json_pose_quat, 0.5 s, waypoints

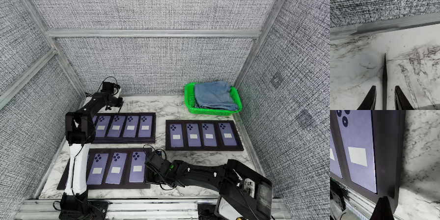R 136 26 47, 5 53 -84, 2 -85 -53, 0. L 633 289 47, 57 -7 -82, -13 -99 -1, 29. Camera -47 -58 800, 64 2 -77, 3 -100 0
{"right": {"position": [0.136, 0.026, 0.047], "rotation": [0.277, -0.960, -0.001, -0.028], "gripper": 0.000}, "left": {"position": [0.633, 0.289, 0.047], "rotation": [0.017, 0.951, -0.064, 0.302], "gripper": 0.029}}

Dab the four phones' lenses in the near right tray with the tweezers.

{"left": {"position": [0.638, 0.290, 0.011], "rotation": [0.016, 0.953, -0.060, 0.296], "gripper": 0.028}}
